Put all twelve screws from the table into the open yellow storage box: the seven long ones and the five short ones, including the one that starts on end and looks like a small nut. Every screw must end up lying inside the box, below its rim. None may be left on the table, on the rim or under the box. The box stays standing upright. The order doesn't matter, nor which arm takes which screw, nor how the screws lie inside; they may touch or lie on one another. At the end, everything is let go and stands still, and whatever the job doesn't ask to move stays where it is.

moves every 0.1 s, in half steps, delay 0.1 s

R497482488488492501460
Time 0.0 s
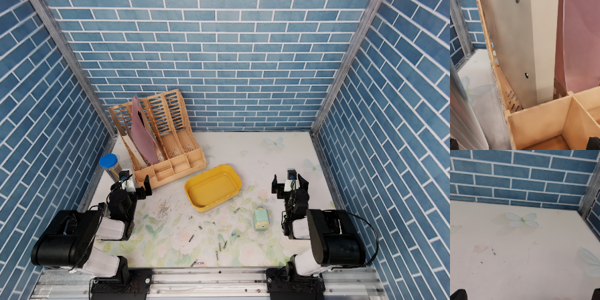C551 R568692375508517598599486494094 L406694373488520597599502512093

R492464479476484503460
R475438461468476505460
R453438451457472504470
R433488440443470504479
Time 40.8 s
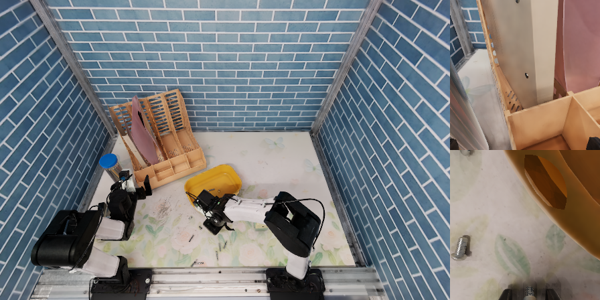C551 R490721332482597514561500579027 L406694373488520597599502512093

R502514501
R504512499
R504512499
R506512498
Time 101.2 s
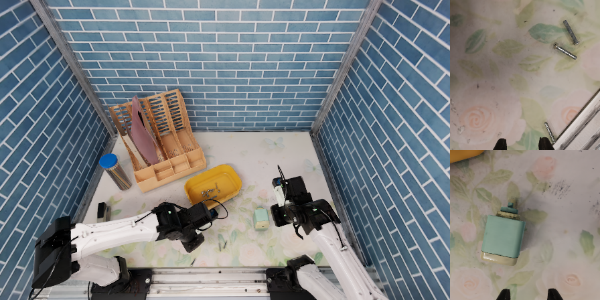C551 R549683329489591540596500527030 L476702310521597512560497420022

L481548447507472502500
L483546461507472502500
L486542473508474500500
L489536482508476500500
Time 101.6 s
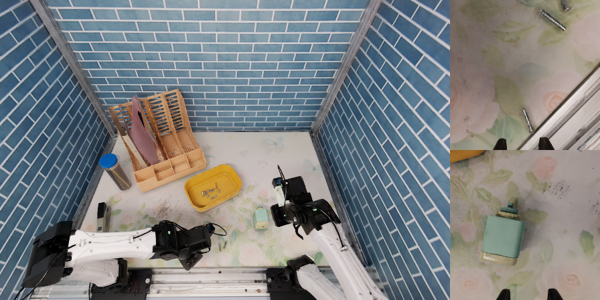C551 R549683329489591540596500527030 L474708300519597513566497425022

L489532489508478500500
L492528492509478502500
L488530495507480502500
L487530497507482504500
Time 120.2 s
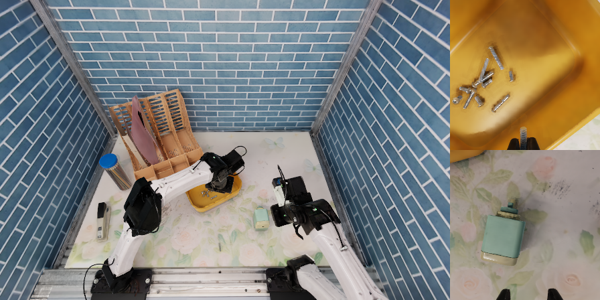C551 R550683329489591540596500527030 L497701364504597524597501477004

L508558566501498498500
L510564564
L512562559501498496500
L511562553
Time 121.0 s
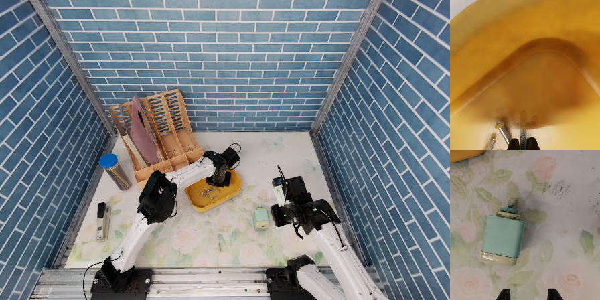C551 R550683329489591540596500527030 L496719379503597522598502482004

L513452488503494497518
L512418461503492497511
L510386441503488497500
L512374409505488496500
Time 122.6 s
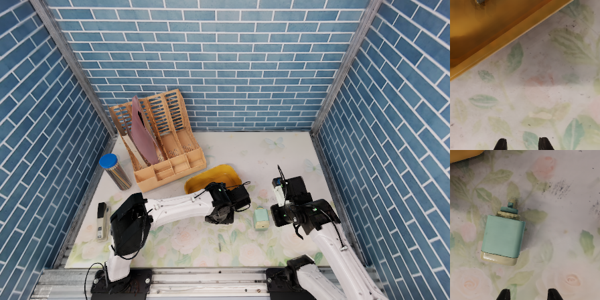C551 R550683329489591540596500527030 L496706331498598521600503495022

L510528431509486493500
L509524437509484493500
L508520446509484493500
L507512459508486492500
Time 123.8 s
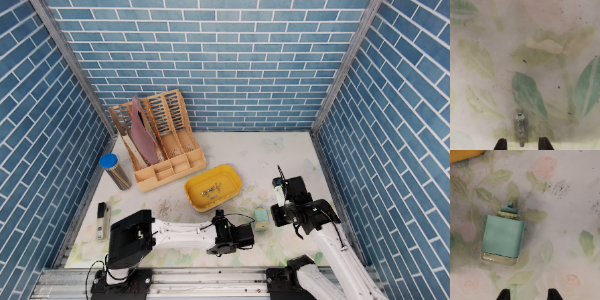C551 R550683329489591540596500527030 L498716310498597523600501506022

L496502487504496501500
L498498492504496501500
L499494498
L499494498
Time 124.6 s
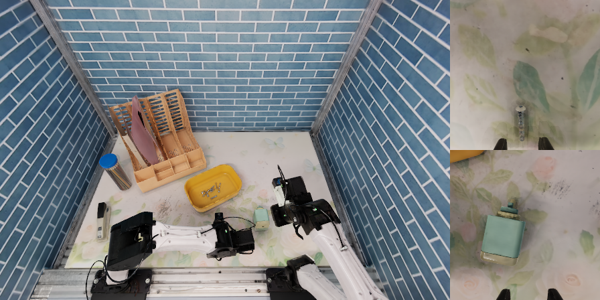C551 R550683329489591540596500527030 L497717308498597524600500509022

L498496501
L498496501
hold
hold
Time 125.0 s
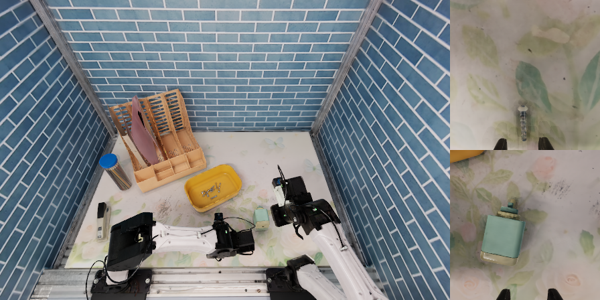C551 R550683329489591540596500527030 L497717308497597525600501509022

hold
L502498499
L504498499
L504498501
L504498501
L502498501
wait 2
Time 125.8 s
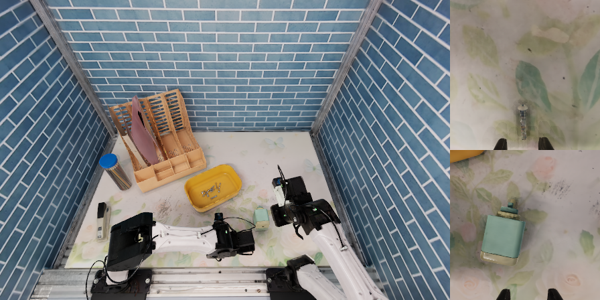C551 R550683329489591540596500527030 L497717308497597525600501509022

hold
L499510502
L497520505
L498528507
L494534508
L489536505
L489538505
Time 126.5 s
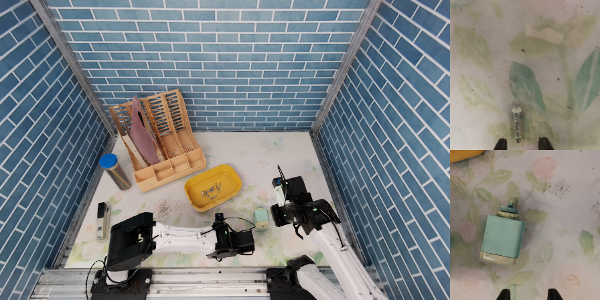C551 R550683329489591540596500527030 L498718308499597525600498509022

L487540504
L485538504
L484536502500500506500
L484534502500500506500
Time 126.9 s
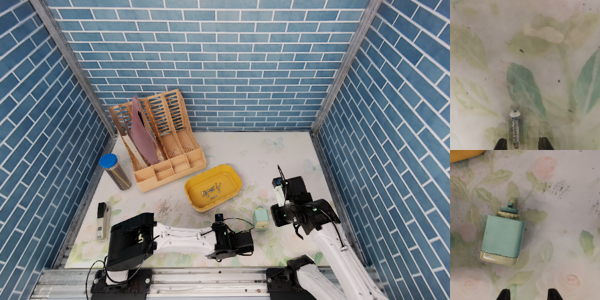C551 R550683329489591540596500527030 L498719308500597526600497509022

L487530504500500506500
L485528504498500507500
L485526504498500509484
L485526504498500509484
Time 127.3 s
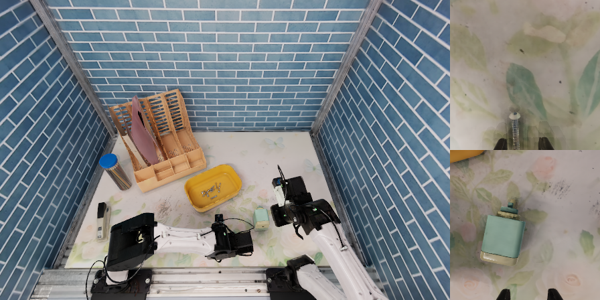C551 R550683329489591540596500527030 L498720309501597526600497509017

L487506506498500509493
L491484505500500506500
L490450509500500506500
L493418510499500504505
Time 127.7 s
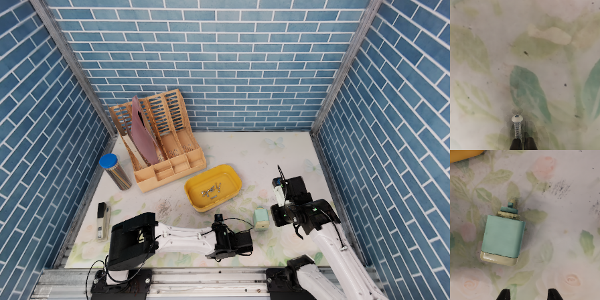C551 R550683329489591540596500527030 L497720309499597525600499509001

L498380521501500502505
L494354529
L489384522
L482428509
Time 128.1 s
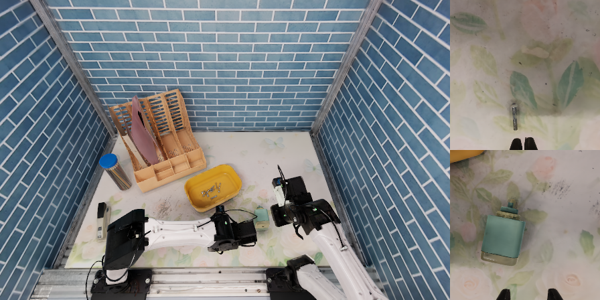C551 R550683329489591540596500527030 L499706313499597526600498509001

L476470496498502507500
L482486495498502507500
L491486496
L496484499
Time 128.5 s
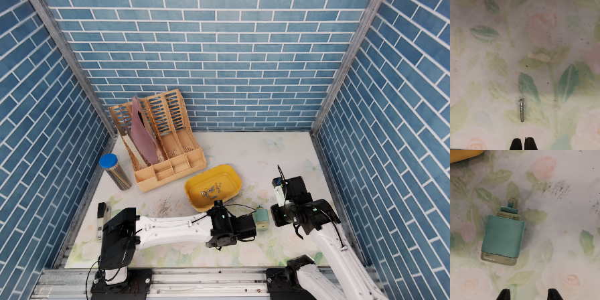C551 R550683329489591540596500527030 L497701313497597525600501509001

L500486500
L504486499
L504486501
L504490501
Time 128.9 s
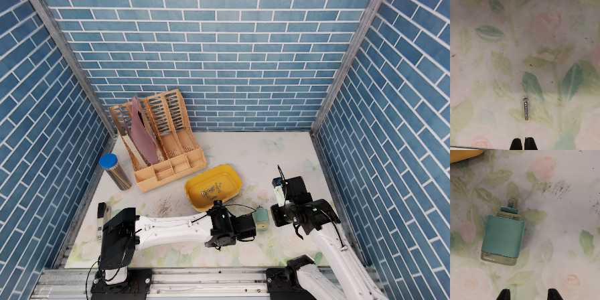C551 R550683329489591540596500527030 L496701313496597525600502509001

L504492499
L502498499
hold
hold
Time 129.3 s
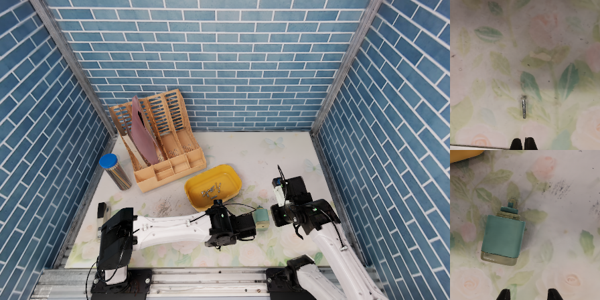C551 R550683329489591540596500527030 L497699313497597525600501509001

hold
L502530491499500498521
L502552485499500498521
L502566479500500500511
L506554484
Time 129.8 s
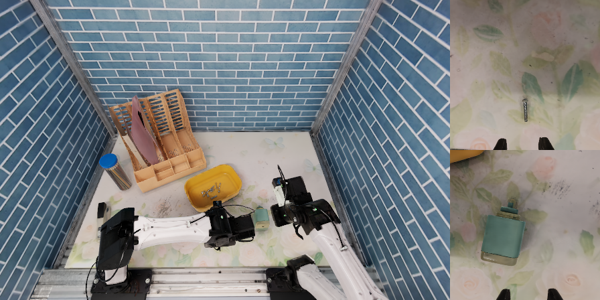C551 R550683329489591540596500527030 L496703313497597525600501509022

L512550482
L510552485
L504556484
L502554485
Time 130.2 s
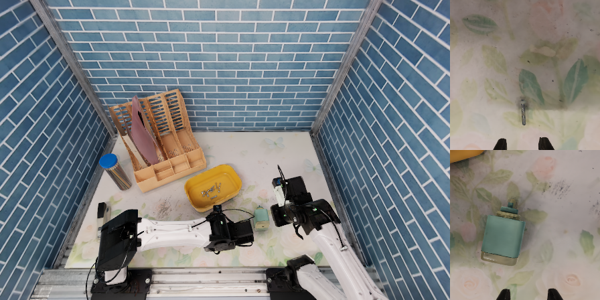C551 R550683329489591540596500527030 L497707311499597526600499508022

L500552485
L499548488
L499546488
L498548486
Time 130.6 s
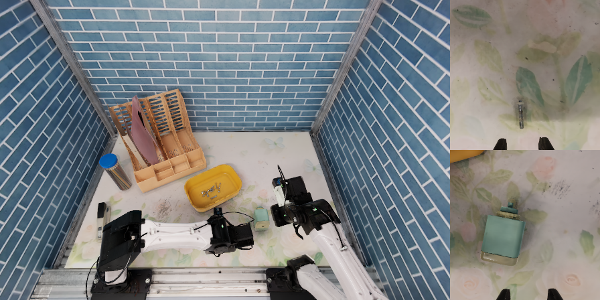C551 R550683329489591540596500527030 L497710310500597526600498508022

L496550485498498507500
L496546487498500507500
L495538489498500507500
L495534489
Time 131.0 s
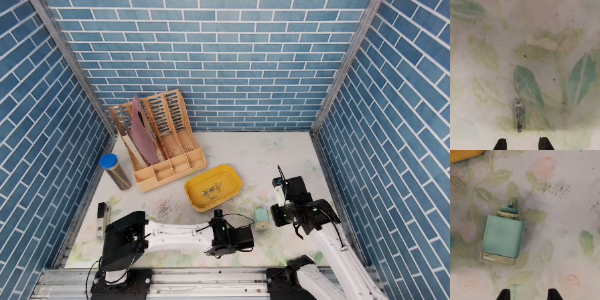C551 R550683329489591540596500527030 L498713310500597526600498509022

L493532490498500507500
L493532490498500507500
L491532490498498507500
L493528490500498506500
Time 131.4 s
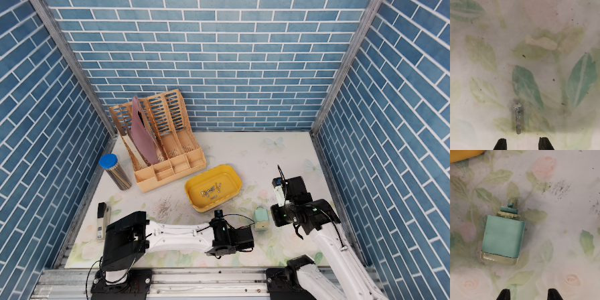C551 R550683329489591540596500527030 L498714309499597526600498508022

L496516493
L499504498
hold
hold
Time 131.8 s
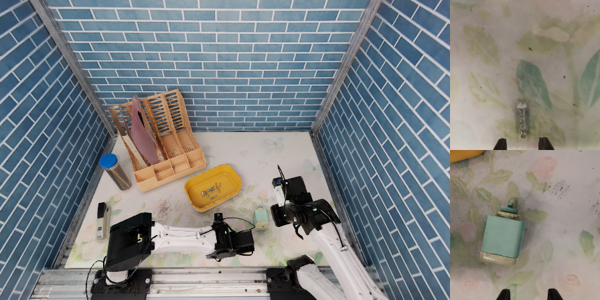C551 R550683329489591540596500527030 L497717308497597525600501509022

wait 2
L497510505
L498520507
L498524509
L503526510
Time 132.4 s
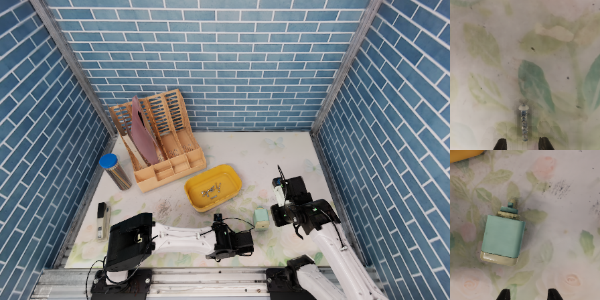C551 R550683329489591540596500527030 L496718308497597525600501509022

L503524510
L501522510
L498518509
L498516509
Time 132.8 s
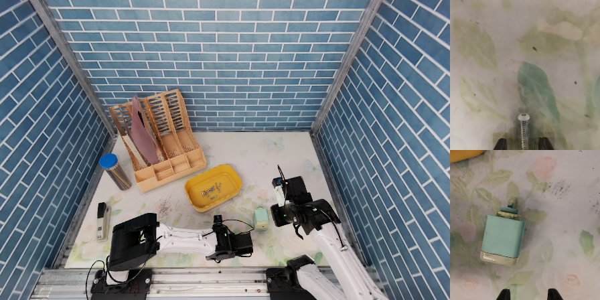C551 R550683329489591540596500527030 L496722308497597525600501509022

L500512508
L500512508
L498512509
L498512507
L498512507500502500484
L498512507500502500484
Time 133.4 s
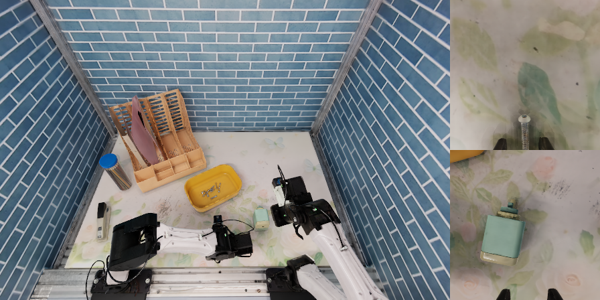C551 R550683329489591540596500527030 L497722308498597525600500509018

L498494509499502502493
L499472511
L499440513
L502406514
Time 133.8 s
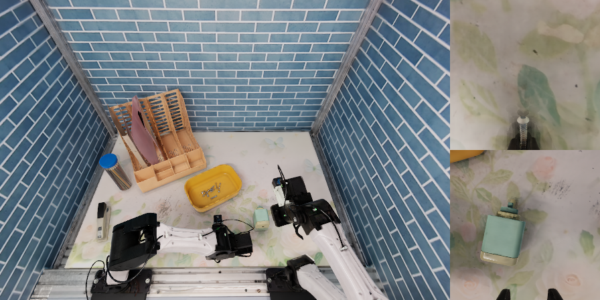C551 R550683329489591540596500527030 L496721309497597525600501509004

L500372523
L494350529
L488382524
L482430511
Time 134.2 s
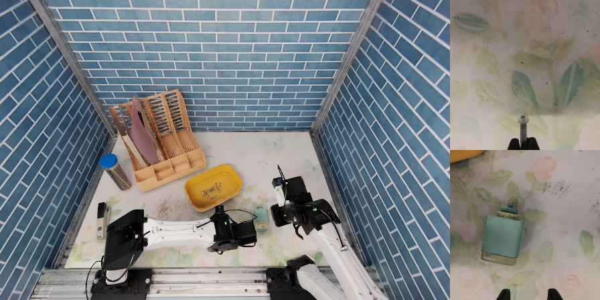C551 R550683329489591540596500527030 L499705313499596526599498510004

L477472498498504507500
L482486497497504505500
L491486498
L494486500
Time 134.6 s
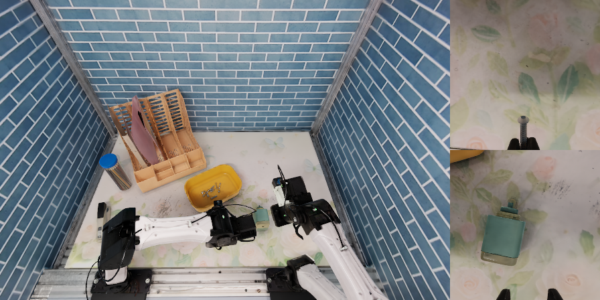C551 R550683329489591540596500527030 L497701313497597526599500510004

L496486499
L500486500
L501490502
L502494501
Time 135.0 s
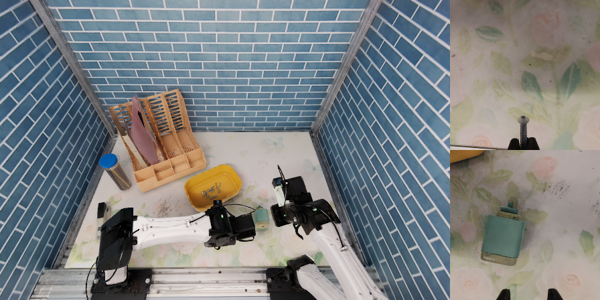C551 R550683329489591540596500527030 L496700313497597525600501508004

L502498501
L504498501
L504498501
L504498501
L504498501
L504498501
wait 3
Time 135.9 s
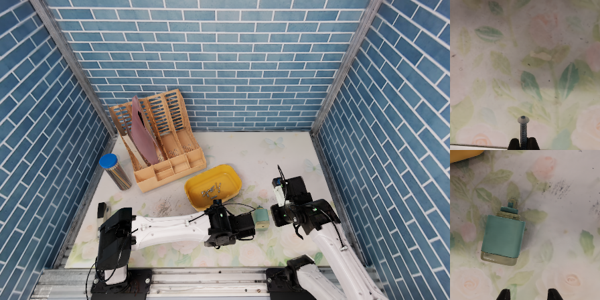C551 R550683329489591540596500527030 L496699313498597525600500508004

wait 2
L496490528500512500500
L493480556502524501500
L493480556502524499500
L495476564504528499500
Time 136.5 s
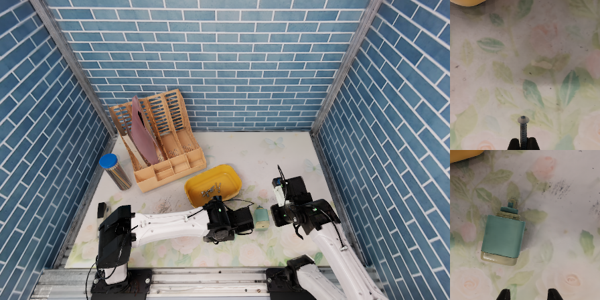C551 R550683329489591540596500527030 L495698318498597525600501505004

L498474565503532497500
L499474577503534497500
L499478563501528498500
L501484562503530497500
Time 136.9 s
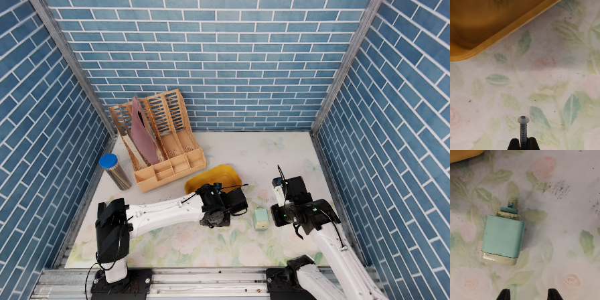C551 R550683329489591540596500527030 L493695330500597526600501494004

L502492566501532498500
L501496579501534498500
L502498566503526497500
L506516565502530499500
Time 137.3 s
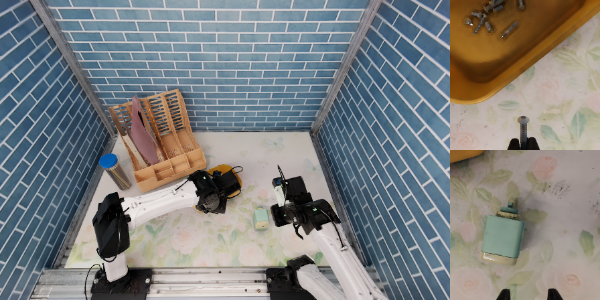C551 R550683329489591540596500527030 L490691341505596526599500483004

L506534565501534502500
L508542579500536500500
L506534567500526500500
L509542562501528498500
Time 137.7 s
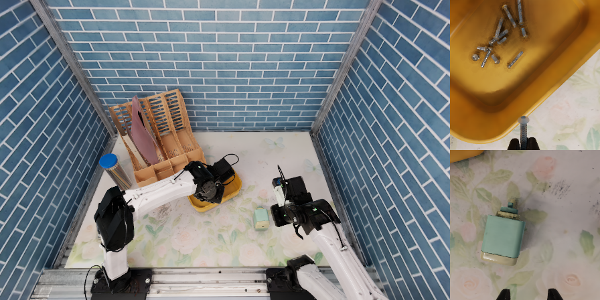C551 R550683329489591540596500527030 L488694351507596525596501471004

L515550560503532497500
L513564569503536497500
L509558556501526498500
L508568552501528498500
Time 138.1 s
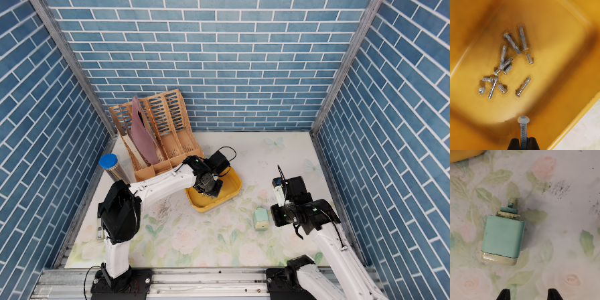C551 R550683329489591540596500527030 L487699361511596525592500460004

L513574546501530498500
L512590549501534498500
L506582538500526500500
L504584530499532498500
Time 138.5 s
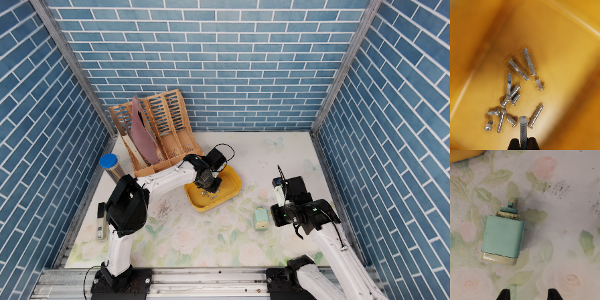C551 R550683329489591540596500527030 L487707368514596524586500450004

L510580528503538495500
L512570520503532495500
L510560512501522498500
L511516503503514495527
